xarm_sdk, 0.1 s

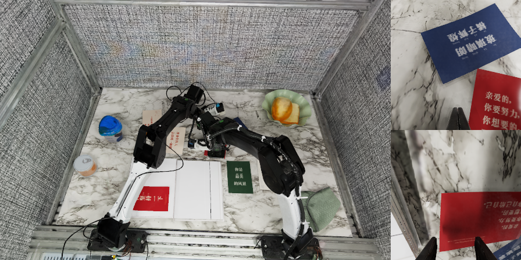R 365 -45 37, 22 -1 -98, 97 -5 22, 41. L 512 -43 26, 5 -71 -70, -100 -10 3, 0. Camera -132 24 933, 56 2 -83, 4 -100 0
right.set_servo_cartesian([364.6, -44.9, 37.3, 167.3, 0.2, 87.2])
right.set_gripper_position(375)
left.set_servo_cartesian([512.3, -43.0, 25.7, 177.6, -45.7, -82.8])
left.set_gripper_position(0)

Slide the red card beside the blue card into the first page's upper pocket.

right.set_servo_cartesian([362.3, -42.2, 32.5, 166.8, 0.6, 82.5])
right.set_gripper_position(363)
left.set_servo_cartesian([507.8, -56.8, 29.1, 178.6, -45.1, -82.9])
